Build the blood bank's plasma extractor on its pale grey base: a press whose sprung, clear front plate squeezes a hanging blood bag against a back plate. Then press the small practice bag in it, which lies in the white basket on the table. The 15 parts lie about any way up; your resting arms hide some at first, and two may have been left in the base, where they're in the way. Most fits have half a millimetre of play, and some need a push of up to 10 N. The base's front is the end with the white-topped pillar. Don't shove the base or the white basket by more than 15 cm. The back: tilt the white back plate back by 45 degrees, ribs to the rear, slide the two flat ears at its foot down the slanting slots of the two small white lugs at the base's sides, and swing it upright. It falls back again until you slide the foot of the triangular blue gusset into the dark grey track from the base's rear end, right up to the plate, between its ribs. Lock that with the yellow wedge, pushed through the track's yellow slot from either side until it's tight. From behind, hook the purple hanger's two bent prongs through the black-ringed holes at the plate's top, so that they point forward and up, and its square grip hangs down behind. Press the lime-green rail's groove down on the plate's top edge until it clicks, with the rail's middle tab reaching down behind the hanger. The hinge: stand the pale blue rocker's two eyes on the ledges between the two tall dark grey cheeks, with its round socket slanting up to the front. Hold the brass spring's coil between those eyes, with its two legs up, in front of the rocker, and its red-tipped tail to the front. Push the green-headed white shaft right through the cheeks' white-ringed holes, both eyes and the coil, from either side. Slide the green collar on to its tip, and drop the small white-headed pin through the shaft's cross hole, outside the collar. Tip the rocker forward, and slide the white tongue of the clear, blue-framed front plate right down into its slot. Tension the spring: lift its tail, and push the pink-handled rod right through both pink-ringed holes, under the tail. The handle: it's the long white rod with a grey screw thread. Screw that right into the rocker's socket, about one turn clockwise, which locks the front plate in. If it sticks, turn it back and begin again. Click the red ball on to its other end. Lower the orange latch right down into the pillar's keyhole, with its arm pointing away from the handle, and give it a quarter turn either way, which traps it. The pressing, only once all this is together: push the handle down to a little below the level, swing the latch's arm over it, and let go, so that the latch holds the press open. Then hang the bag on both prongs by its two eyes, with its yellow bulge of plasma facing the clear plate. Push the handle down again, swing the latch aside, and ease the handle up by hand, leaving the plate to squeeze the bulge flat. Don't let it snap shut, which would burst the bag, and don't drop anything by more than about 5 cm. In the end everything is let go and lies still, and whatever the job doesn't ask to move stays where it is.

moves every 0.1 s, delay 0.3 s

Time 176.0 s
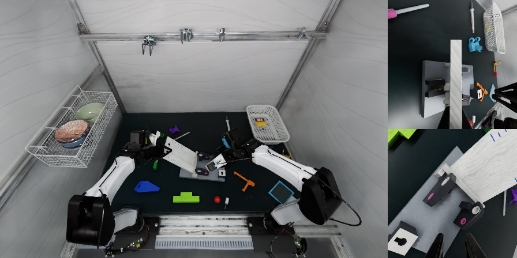C549 R521680350444581518453451574023 L468672363569558544568427490008

L498504499
L498504499
L498504499
L498504499
L499503498
L499503499
L499503499
L499502499
L499502500
L499502500
L499502500
L499502500
L501503499
L502505499
L503506499
L503507500
L504509499
L500500500500500500493
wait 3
L499497501
L497495501
L498495501
L497493501
L495492501
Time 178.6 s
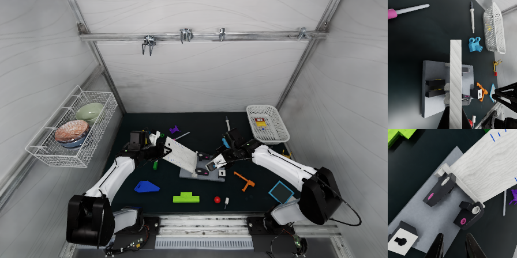C549 R521680350444581518453451574023 L468672363569558544568427490008

L496492501
L498488501
L497485502500500497493
L497486502500499497493
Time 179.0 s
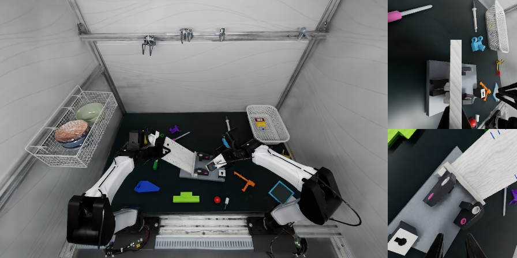C549 R521680350444581518453451574023 L466673363567559544570429489008

L499487502500499497493
L502488502500499496493
L504486504501499495493
L504486505501499495493
